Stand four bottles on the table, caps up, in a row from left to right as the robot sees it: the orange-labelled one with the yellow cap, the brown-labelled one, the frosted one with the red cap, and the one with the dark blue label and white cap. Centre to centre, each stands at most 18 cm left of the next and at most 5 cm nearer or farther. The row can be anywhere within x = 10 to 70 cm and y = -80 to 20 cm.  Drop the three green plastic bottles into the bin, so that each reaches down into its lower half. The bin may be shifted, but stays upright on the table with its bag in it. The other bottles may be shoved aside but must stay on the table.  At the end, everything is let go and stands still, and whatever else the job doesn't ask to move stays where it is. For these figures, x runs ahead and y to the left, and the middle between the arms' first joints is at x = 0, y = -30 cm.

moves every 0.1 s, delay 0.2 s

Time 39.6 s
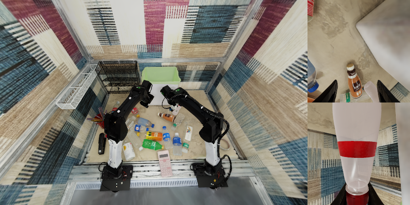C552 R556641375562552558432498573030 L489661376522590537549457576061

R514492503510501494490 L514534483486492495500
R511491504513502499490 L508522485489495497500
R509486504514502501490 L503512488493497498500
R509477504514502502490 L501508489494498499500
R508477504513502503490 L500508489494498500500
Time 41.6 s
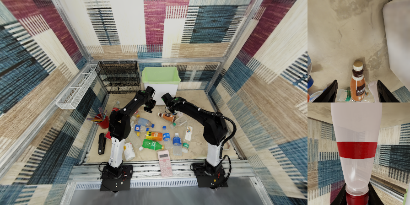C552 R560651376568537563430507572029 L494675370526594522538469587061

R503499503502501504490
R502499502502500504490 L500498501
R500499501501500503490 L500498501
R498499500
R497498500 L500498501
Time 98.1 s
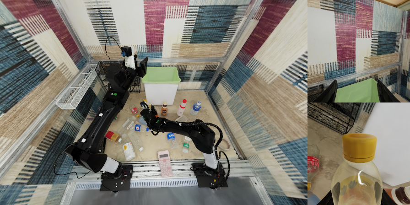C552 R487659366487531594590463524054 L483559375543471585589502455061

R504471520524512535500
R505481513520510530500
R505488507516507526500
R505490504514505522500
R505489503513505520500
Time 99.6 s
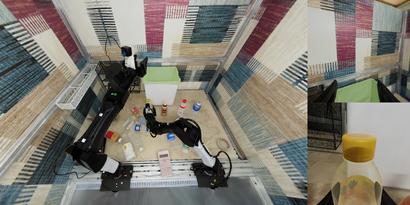C552 R488668375495504600599489506054 L483559375543471585589502455061

R503504501503502508500
R503504501503502507500
R503504502502502507500
R503504501502501507500
R503504501502501507500
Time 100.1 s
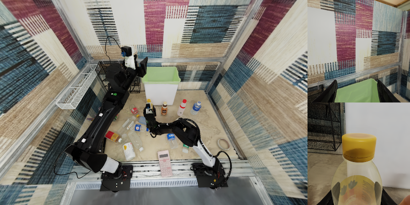C552 R488668375495503600600492505054 L483559375543471585589502455061

R502504501502501506500
R501503500501501504500
R500503500
R500503500
R500503501
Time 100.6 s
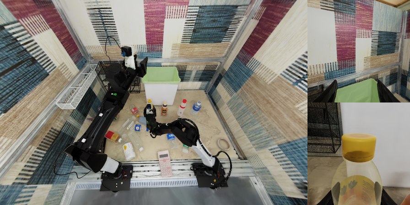C552 R489668375497500600600497503054 L483559375543471585589502455061

R500503500
R499503500
R499503500
R499503500
R499503500
R499503500
R500502500
R500502501499500499534
R499502500499499499534
R500497500501500501520
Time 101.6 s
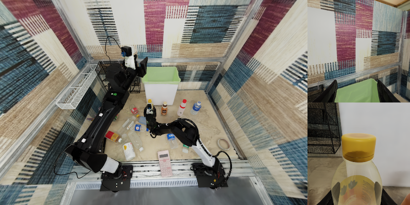C552 R489669375497501600600498503061 L483559375543471585589502455061

R500476500505500506500
R499466502507500509500
R499467502507500509500
R500465488506500508500
R500463474505500507500
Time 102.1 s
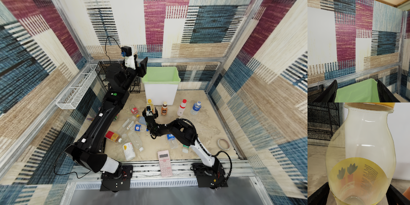C552 R489677375496506600599491504087 L483559375543471585589502455061

R501465463504501505500
R498471455503501504500
R494480454502499503500
R494487457501498501500
R490490465501498501500
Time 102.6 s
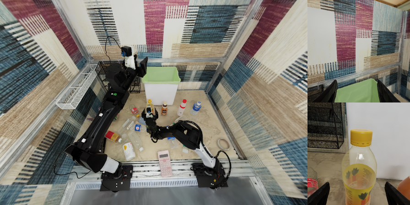C552 R488668365493502600600496507087 L483559375543471585589502455061

R487491471501497502500
R486492477501497502500
R492493485
R494493488501499501500
R494494489
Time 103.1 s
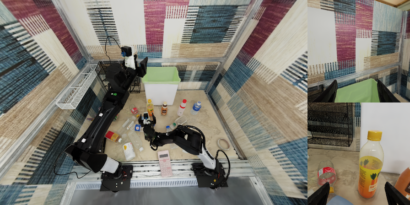C552 R482666352487502599599496513087 L483559375543470585589502455061

R492494489501499501500
R491494488
R491494489501499502500
R491494491501499502500
R490495492501499502500
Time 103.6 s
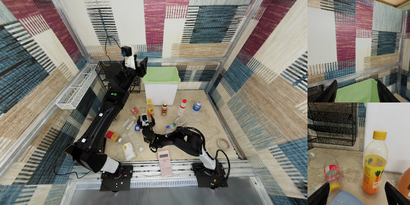C552 R480666349484502599599496516087 L483559375543470585589502455061

R490495492
R492496493
R494498495
R496500496
R497499497
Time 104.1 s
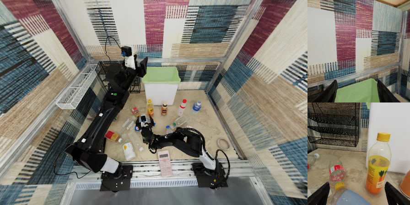C552 R477665347482501598598497518087 L483559375543470585589502455061

R497500497
R497500497
R497500497
R498502498
R500504499
R500505500
R500505501
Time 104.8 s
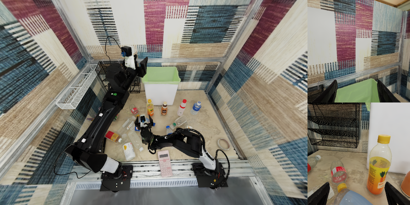C552 R476664346483500598598499517087 L483559375543470585589502455061

R500504501
hold
hold
hold
hold
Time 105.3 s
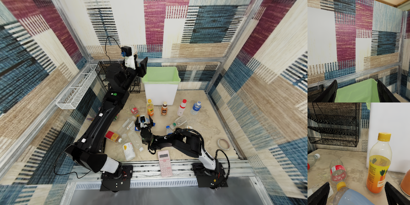C552 R476665346483501599599498517087 L483559375543470585589502455061

hold
hold
hold
hold
hold
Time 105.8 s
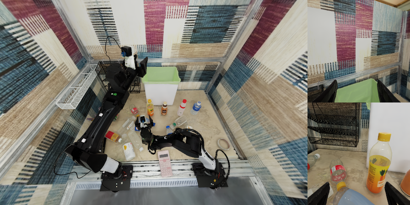C552 R476665346483501599599498517087 L483559375543470585589502455061

hold
hold
hold
hold
hold
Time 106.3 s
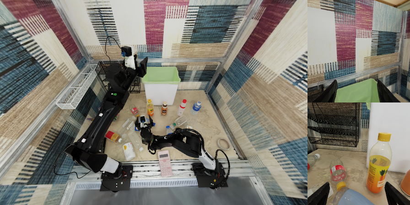C552 R476665346483501599599498517087 L483559375543470585589502455061

done
